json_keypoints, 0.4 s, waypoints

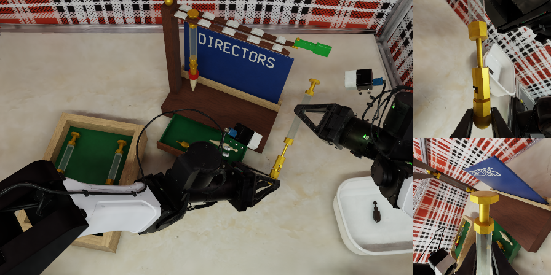R 350 -211 192, 63 73 -27, 24 -51 -83, 14. L 233 -149 119, 16 -94 -30, -66 -33 68, 18. Camera -6 0 755, 47 -4 -88, -2 -100 3
{"right": {"points": [274.4, -298.8, 223.9, 345.7, -202.4, 205.8, 353.7, -219.6, 177.8]}, "left": {"points": [214.1, -35.9, 155.6, 220.7, -154.9, 131.9, 245.7, -142.3, 106.1]}}

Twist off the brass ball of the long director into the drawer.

{"right": {"points": [275.7, -300.0, 225.0, 351.9, -209.8, 201.4, 356.6, -220.3, 185.0]}, "left": {"points": [199.5, -23.8, 142.9, 207.5, -141.5, 115.2, 228.6, -130.0, 92.4]}}
